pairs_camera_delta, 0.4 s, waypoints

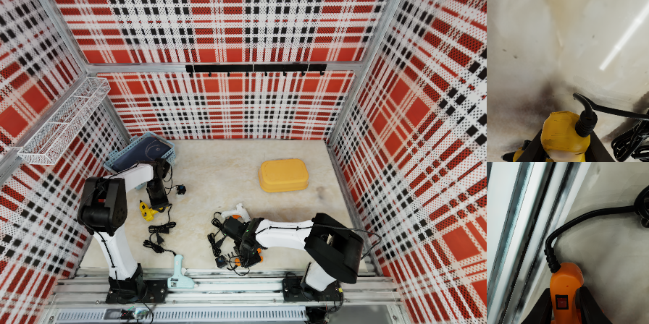R 0 373 810, -17 69 70, -42 -69 59, 26. L -368 199 941, -13 72 68, 45 66 -60, 32. Camera 881, 0 -64 -77

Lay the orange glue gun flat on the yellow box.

R: position x=+15 y=-27 z=-42 rotation rx=-2.1 ry=+4.2 rz=-0.9 grip=-26 | L: position x=+0 y=-1 z=+0 rotation rx=+0.5 ry=+0.0 rz=+0.0 grip=+24
